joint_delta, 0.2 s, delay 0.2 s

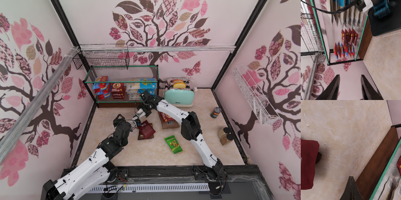R joints 44 140 130 -49 -18 -92, 391 145 104, 14 56 -82, 59 61 52, 0. L joints -39 46 33 -14 -50 66, 276 247 227, 93 23 -29, -27 -11 -96, 38. Camera -123 61 883, 64 0 -77, -2 -100 -1

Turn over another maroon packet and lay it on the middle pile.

R512548579405505490500 L298603524254289175501
